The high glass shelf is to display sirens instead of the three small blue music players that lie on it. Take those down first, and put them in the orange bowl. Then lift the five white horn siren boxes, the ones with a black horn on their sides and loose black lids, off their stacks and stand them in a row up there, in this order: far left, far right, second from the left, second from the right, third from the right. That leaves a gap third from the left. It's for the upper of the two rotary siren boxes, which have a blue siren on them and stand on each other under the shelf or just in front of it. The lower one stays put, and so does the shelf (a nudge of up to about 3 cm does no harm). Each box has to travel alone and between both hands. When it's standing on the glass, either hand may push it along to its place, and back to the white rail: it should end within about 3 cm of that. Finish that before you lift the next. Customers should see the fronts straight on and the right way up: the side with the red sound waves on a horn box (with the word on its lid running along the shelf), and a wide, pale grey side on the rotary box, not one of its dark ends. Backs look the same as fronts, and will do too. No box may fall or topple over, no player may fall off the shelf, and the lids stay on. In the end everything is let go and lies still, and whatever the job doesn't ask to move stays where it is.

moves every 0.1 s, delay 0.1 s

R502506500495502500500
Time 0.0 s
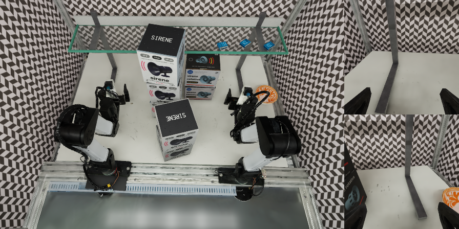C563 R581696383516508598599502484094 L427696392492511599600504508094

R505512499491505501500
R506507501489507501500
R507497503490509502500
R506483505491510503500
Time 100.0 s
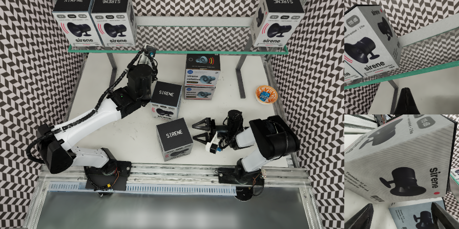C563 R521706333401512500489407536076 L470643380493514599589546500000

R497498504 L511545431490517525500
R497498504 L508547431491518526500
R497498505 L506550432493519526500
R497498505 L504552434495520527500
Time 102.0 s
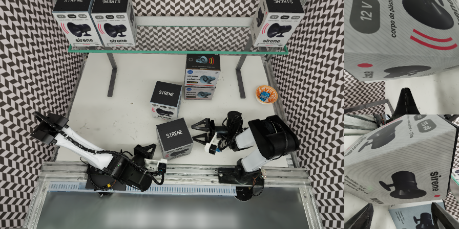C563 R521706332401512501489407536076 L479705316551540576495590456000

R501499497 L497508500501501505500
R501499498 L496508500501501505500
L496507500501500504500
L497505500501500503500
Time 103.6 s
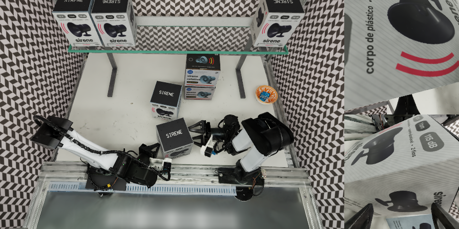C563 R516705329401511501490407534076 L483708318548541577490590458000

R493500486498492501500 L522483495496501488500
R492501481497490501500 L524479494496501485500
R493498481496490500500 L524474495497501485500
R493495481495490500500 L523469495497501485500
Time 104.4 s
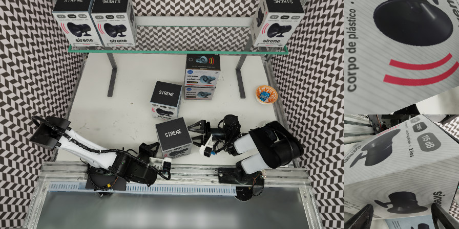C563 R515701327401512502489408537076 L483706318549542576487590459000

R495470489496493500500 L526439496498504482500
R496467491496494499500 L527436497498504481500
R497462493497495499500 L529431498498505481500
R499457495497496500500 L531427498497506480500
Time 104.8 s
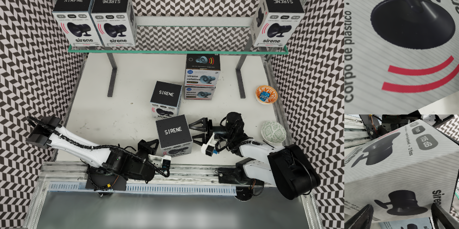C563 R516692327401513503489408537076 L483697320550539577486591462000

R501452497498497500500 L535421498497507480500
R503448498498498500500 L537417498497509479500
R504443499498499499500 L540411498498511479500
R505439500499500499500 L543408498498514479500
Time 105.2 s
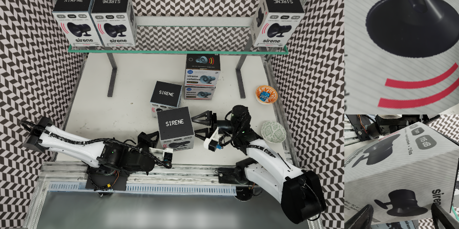C563 R518677329401513509491408537076 L485683325549536579488593465000

R507433504500501499500 L547403501499517479500
R508429507500502499500 L551400502499519479500
R509429513501503499500 L555400507501521479500
R510430518501504499500 L557401511504521479500
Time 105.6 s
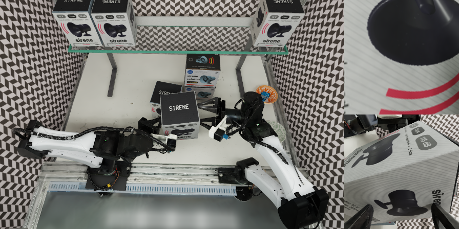C563 R522654334403514518493407535076 L489661332550531581494594468000

R510435525501504499500 L559408516506523482500
R510438530500505499500 L561412518508525484500
R510440533501505499500 L563414521510527485500
R509440535502505500500 L564415522512528485500
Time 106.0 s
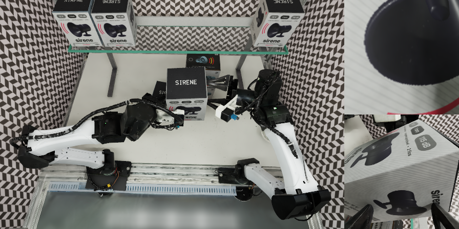C563 R528635347406517531495407536076 L495642348548526584496596472000

R508444537502505500500 L565419524513529485500
R507447539502504500500 L567421525514530486500
R506450539503503500500 L568427525515532487500
R503454539504502501500 L569431523516533488500
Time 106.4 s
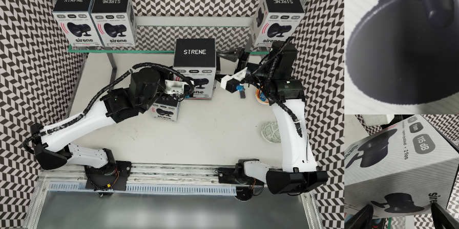C563 R535620365412520544498407537076 L501628368547521586497597477000

R501462539504500501500 L569439520517533489500
R499467539504499501500 L569444519518533490500
R496474542503498501500 L569452519519533490500
R494480544504498501500 L570456520519533491500
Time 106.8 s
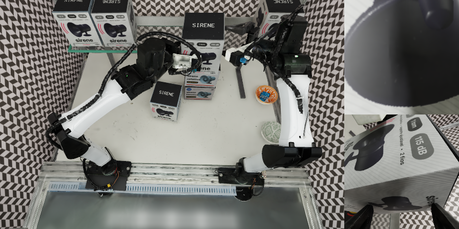C563 R541612383419521555499406535076 L508621387550515586498599484000

R492487547504498501500 L571464521520533492500
R490491550505498501500 L572469523520533492500
R486495546505496502500 L571474517521533493500
R482496541505495502500 L570476511521532493500
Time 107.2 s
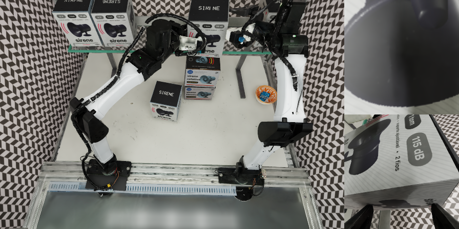C563 R547613403427524564500406534076 L514623409552510585498599490000

R478496530506492503500 L567477499520532494500
R474493522508491503500 L564474490521531493500
R470493509508489504500 L561473477520531493500
R467491503509488504500 L558471469520530493500
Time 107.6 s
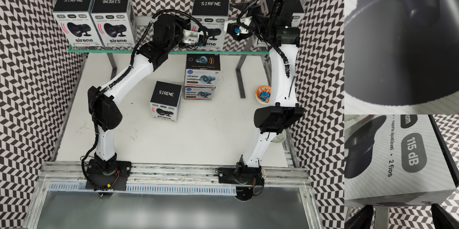C563 R550619416432526568500406535076 L518629423554507584497600494000

R466496497508487505500 L556474461518530494500
R465504493506486504500 L556481458516530495500
R465507489504486504500 L556487456514529496500
R464510486501486503500 L554493456511528498500
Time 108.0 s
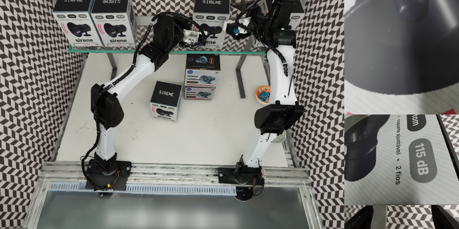C563 R552621419433522571502405531076 L518629425555501583499600500000

R467520489497487502500 L550505461506525501500
R471529492493489501500 L546517466502523504500
R481529497491493500500 L535514474500518504500
R491529501489496499500 L525511481499514505500
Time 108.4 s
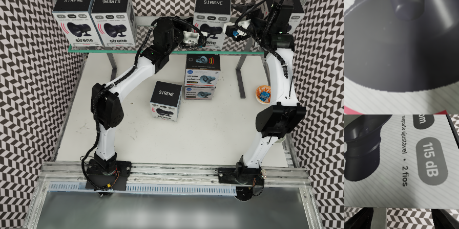C563 R552622419434520573503404529076 L519630425556496583502600504000

R500522504491499499500 L514501486500511504500
R509513508494501499500 L503490490502508502500
R510508504496500499500 L500486486503507501500
R509503498 L496482483504506500500
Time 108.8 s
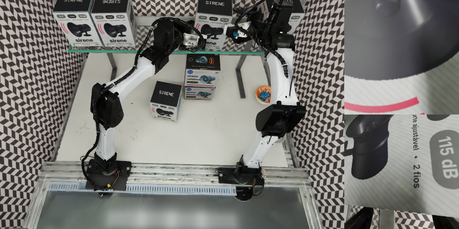C563 R554626420436525573503406535076 L519633424559501581499600500000

R505502496 L496480483505505500500
R504500497 L497475485507504499500
R501499498 L497471488508503498500
R500498498 L497472489508503498500
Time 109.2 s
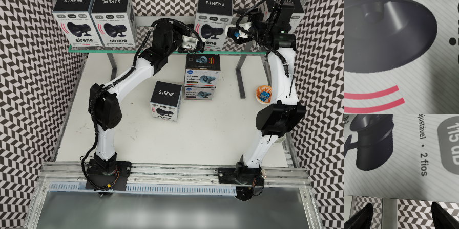C563 R556627419437527572503407537076 L519635422561504579497600498000

R500498498 L497472490508502498500
R501498498 L497472490508502498500
R501498499 L498473491507502498500
R500498500 L498479494506501498500
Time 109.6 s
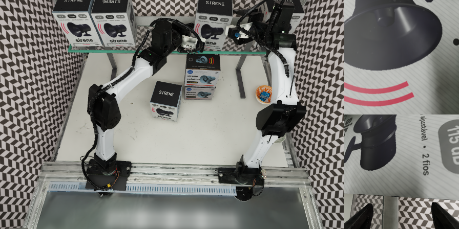C563 R556627419435527571502407537076 L519631421562501578497600501000

R500498500 L499487498504501498500
R500498500 L500495501
hold
hold
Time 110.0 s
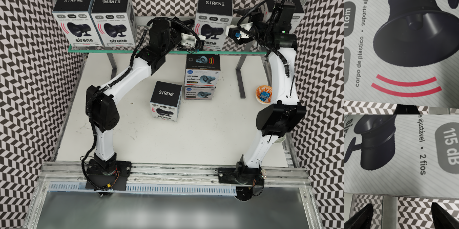C563 R556627419435526571502407536076 L519628419563497578499600505000

L501502502
L500502502
L500502502
L501502502
L501502501
L501502501
L500502502
L500502502
L500502502
L501502501
L501502501
L501503501
L501503501
L501503501
L501503501
R504497498499505502500 L499503498
R508493495499509504500 L498503495499502500500
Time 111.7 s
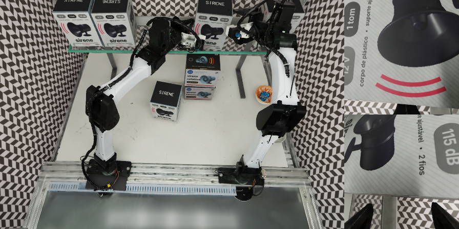C563 R556627419435526571502407536076 L519627419563496578499600506000

R513490482497516507500 L493505489498503500500
R517483469497521509500 L487507482497503500500
R515476459499525512460 L481506474497504499500
R512472457501528514460 L474495468499505498500
